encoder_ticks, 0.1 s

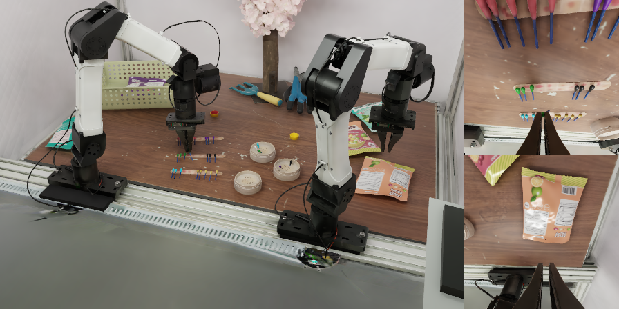R joints -29 79 65 -74 -1 -30, 204 -415 139, 4 1 -100, 1 -100 -1, 11. L joints -41 99 61 -55 10 -57, 191 100 45, -16 -10 -98, 29 -96 5, 5. Camera -916 -390 828, 79 26 -56, 31 -95 0
1715,2942,2782,1208,2034,1707,11,1578,3174,2745,1418,2163,1395,5

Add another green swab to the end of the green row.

1715,2942,2782,1208,2034,1707,11,1579,3198,2744,1434,2146,1394,3
